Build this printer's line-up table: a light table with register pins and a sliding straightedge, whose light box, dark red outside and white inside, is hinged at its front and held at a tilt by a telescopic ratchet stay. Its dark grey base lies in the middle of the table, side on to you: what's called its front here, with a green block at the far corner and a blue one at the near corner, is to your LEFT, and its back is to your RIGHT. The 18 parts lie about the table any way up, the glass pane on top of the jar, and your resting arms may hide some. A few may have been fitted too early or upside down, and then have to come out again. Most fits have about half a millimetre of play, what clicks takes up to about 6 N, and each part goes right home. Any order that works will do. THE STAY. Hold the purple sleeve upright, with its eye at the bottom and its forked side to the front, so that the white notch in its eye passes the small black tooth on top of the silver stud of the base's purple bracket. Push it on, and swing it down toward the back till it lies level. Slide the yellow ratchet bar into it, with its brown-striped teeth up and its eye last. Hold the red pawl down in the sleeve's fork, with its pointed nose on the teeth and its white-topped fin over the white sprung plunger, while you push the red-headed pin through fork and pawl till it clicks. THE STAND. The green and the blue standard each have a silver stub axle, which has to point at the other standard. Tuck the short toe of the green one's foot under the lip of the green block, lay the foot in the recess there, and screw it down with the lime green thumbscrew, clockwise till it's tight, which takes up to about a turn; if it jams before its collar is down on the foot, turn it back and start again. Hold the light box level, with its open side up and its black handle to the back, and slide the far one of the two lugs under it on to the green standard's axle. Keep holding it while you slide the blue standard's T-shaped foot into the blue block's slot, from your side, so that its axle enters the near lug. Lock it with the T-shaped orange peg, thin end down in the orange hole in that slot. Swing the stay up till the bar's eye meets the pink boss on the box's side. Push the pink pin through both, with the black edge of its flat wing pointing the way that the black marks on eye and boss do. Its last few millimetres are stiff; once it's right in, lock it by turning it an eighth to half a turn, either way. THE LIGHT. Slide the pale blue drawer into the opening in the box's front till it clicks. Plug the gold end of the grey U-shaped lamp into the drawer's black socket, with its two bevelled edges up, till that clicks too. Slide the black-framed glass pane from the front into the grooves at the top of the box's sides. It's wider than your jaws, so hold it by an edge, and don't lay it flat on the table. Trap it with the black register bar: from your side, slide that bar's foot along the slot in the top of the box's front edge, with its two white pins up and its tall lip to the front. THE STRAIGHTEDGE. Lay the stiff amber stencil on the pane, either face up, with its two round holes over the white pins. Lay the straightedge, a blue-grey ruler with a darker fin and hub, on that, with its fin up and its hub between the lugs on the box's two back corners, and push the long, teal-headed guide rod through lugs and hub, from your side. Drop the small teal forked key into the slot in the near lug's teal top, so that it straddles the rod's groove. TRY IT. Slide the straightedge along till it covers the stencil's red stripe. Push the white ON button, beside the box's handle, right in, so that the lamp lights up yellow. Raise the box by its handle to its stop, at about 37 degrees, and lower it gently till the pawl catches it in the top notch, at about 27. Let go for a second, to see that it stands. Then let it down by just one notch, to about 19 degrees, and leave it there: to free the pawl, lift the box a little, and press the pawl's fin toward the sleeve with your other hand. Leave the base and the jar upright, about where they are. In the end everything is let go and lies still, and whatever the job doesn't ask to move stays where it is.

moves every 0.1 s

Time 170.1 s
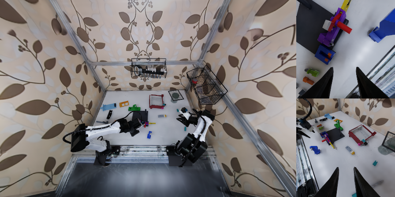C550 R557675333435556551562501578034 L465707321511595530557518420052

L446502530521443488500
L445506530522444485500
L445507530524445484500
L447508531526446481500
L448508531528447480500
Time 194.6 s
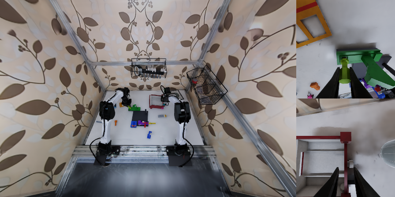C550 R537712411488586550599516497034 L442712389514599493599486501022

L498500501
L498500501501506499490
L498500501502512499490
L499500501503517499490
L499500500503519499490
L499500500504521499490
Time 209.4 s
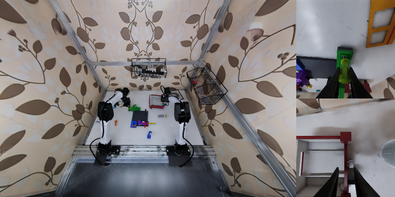C550 R537712411488586550599516497034 L442711390519598501490501599022

L501504499
L500505499
L500505499
L501505499
L501505499
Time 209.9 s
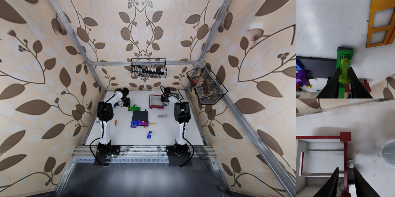C550 R537712411488586550599516497034 L442711390520598501490501599022

L501505499
L501505499
L501504499
L501504499
L501504499
L499504500
L498504500
L498504500
L497505500
L498505500
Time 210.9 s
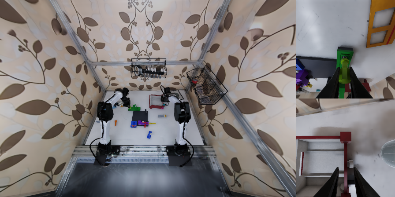C550 R537712411488586550599516497034 L442711390520598501489501599022

L498505500
L498505500
L498505500
L498504500
L498505500
L498505500
L498505500
L499503500499500500514
L499501500499500500507
L497501499499499503500
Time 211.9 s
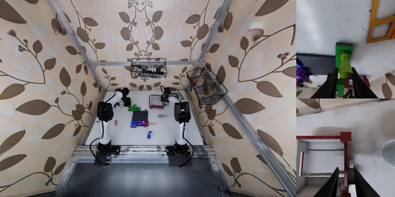C550 R537712411488586550599516497034 L446711390527596502490501600030

L489502499499498508500
L485503500499498513500
L483503500498497516500
L482503501498497519500
L479506500496497521500
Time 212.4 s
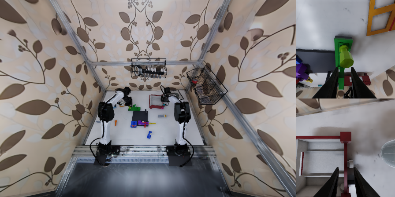C550 R537712411488586550599516497034 L449708391525597504492498600028

L476512497494496522500
L474514495494496522500
L474512494494496520500
L475510495495496517500
L475509497496497515500
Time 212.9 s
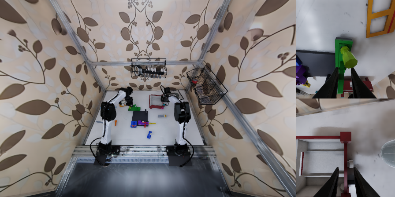C550 R537712411488586550599516497034 L449709391516599502491500600028

L476509497496497514500
L476509497497497513500
L478508498498498512500
L481505498499498510500
L485503500499499508500
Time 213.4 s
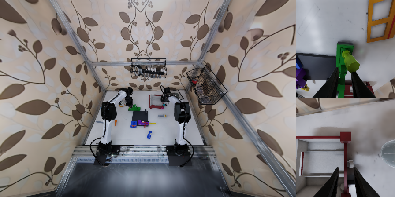C550 R537712411488586550599516497034 L447710390510599500490501600028

L486503499499499507500
L488503499499499506500
L489503498499499505500
L489503498499499504500
L489503498499499504500
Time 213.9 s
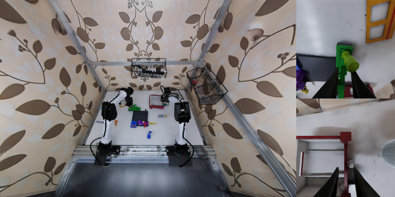C550 R537712411488586550599516497034 L447710390508600500491501600028

L490502498499499504500
L493502498499499503500
L495501499499499502500
L498501499
L500501499499499500500
L502500500
L504499500500499499500
L504498500
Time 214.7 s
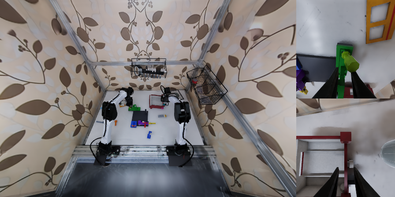C550 R537712411488586550599516497034 L446711390507600500490501599028

L504497500
L503490500
L503484500
L503477500
L504473500
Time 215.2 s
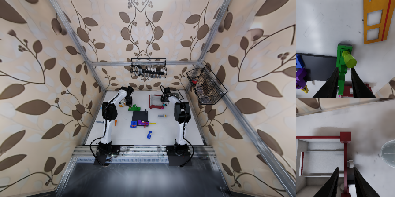C550 R537712411488586550599516497034 L445707390504600500489501599028

L506480500500501496500
L510488500500501494500
L514495500500502492500
L517496502501502492500
L518496504502502491500
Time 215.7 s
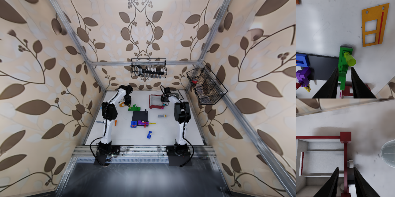C550 R537712411488586550599516497034 L442704389501600497488503599028

L518496505502502491500
L518495505503502491500
L516496505503502492500
L512497504502501494500
L507497503502501496500
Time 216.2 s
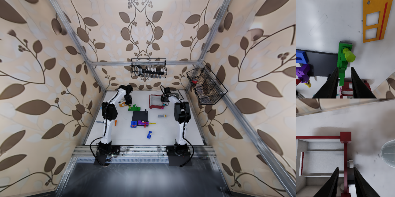C550 R537712411488586550599516497034 L446703390507600498488502599028

L504497502
L502497501
L501497500
L500498499
L500498499
L499498499
L499498499
L499498499
L499498499
L499498499
L499498499
L499498499
L500498499
L500498500
L500497500
L500497500
L499498500
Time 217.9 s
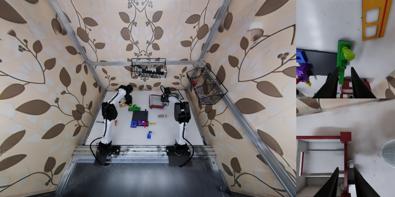C550 R537712411488586550599516497034 L446703391508600499489502599028

hold
R491490495500501502500 L492492499500500503522
R481480490501502503500 L483486498499500507522
R465465482502504506500 L485487498499500506512
R454449476503506509500 L488493498499500505500
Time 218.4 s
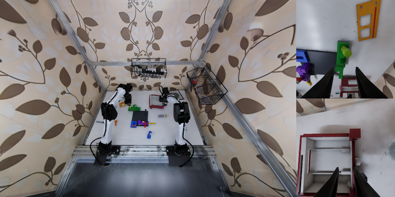C550 R530709409485586550598519497034 L445698391505600502490498599050

R448438472504508511500 L492503496497500503500
R448436470503510513500 L494505497497500502500
R448444468501511514500 L495505498497499502500
R447449468500512515500 L495505498497499501500
R443455468500513516500 L496505499
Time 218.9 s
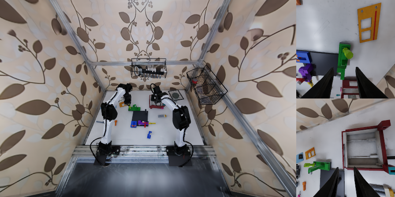C550 R504690397475581553594534493034 L443698390503600500490500600050

R441458468501514518500 L498505501
R438469467500514520500 L498504501
R438477468500514521500 L499504502
R438491471500514522500 L499505501
R439503473499514522500 L500506501
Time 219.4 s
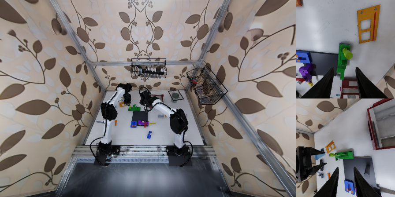C550 R476685381462576552583553483034 L443698390503600500489500599050

R441514475498514522500 L500506500
R440520479498513523500 L501504500
R442532483496512522500
R443541484495511521500
R451537488495510519500
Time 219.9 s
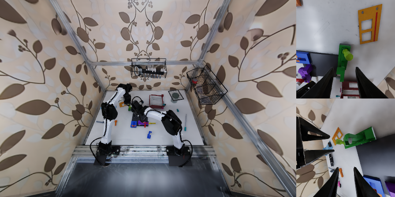C550 R452698369450570551567568472034 L443699390502600499489501599050

R457529490497509518500
R473511499499508514500
R487500505501507509500
R497495508502506505500
R500496508502505503500
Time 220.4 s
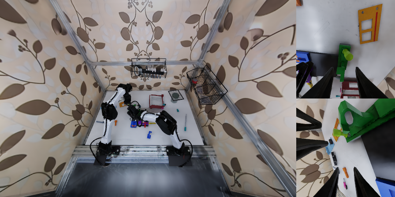C550 R444703366445566551557575466034 L443699390503600499489501599050

R501498507502503502500
R501499506502503501500
R502500505
R502502503
R502503502
